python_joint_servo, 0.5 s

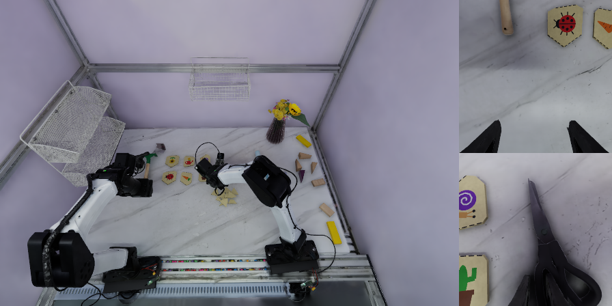R joints 44 119 72 -20 30 51, 374 -48 14, 59 -11 -80, -22 -98 -2, 16. L joints -6 72 53 -53 0 -1, 267 274 124, 32 -4 -95, -10 -100 1, 70. Camera -179 -38 904, 62 -6 -79, -10 -100 0
right.servo_j([0.774, 2.081, 1.260, -0.341, 0.524, 0.896])
right.gripper.move(0.016)
left.servo_j([-0.100, 1.253, 0.928, -0.919, -0.005, -0.018])
left.gripper.move(0.070)

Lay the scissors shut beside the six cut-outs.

right.servo_j([0.736, 1.766, 1.173, -0.474, 0.514, 0.860])
right.gripper.move(0.015)
